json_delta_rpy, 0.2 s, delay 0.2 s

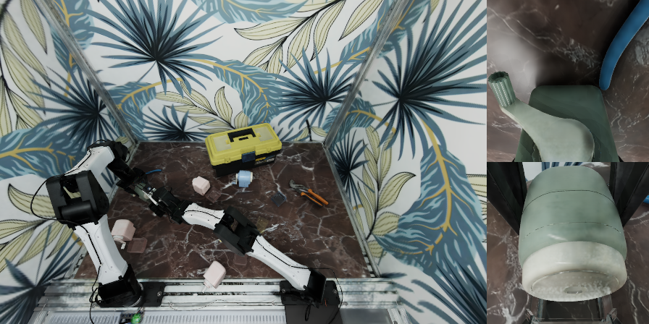R 353 328 23, 46 75 -48, 86 -52 1, 48. L 385 383 65, -10 -23 -97, 88 -48 2, 55. Camera -42 -63 801, 62 -2 -78, -1 -100 1

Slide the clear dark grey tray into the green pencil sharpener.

{"right": {"position": {"x": 0.9, "y": 1.0, "z": 0.0}, "rotation": {"roll": -0.1, "pitch": 0.1, "yaw": 0.3}, "grip": 0.06}, "left": {"position": {"x": 0.1, "y": 0.3, "z": -0.1}, "rotation": {"roll": 0.1, "pitch": 0.1, "yaw": 0.0}, "grip": 0.16}}
